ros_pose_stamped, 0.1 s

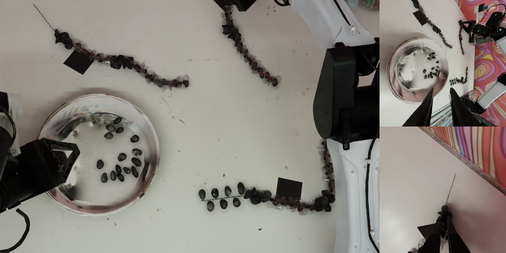R 605 -150 26, 43 50 -75, 74 -67 -2, 9. L 219 123 154, 54 -53 -65, 10 -73 68, 27. Camera 1 2 853, 34 -8 -94, -4 -100 7
right_pose: {position: {x: 0.6049, y: -0.1505, z: 0.0262}, orientation: {x: -0.857, y: -0.375, z: -0.319, w: 0.151}}
right_gripper: {position: 0.0094}
left_pose: {position: {x: 0.2193, y: 0.1233, z: 0.1540}, orientation: {x: 0.898, y: 0.147, z: 0.245, w: 0.336}}
left_gripper: {position: 0.0272}

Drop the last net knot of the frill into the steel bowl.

right_pose: {position: {x: 0.6063, y: -0.1527, z: 0.0197}, orientation: {x: -0.860, y: -0.371, z: -0.318, w: 0.144}}
right_gripper: {position: 0.0000}
left_pose: {position: {x: 0.2192, y: 0.1233, z: 0.1539}, orientation: {x: 0.898, y: 0.147, z: 0.244, w: 0.336}}
left_gripper: {position: 0.0283}
